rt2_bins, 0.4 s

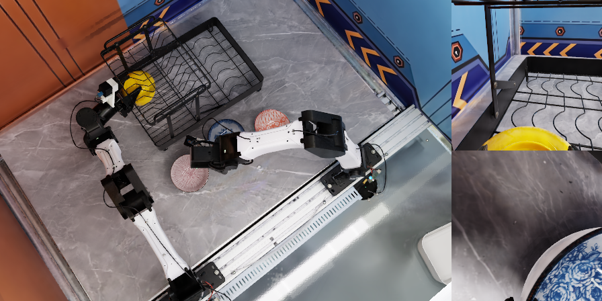R 282 -2 49, 37 -9 -93, 48 -84 27, 6. L 605 92 107, 18 -98 5, -98 -18 0, 50. Camera -53 215 1426, 23 -17 -96, -60 -80 0

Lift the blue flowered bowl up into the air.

0 128 128 128 127 129 128 255 127 126 124 140 131 127 180
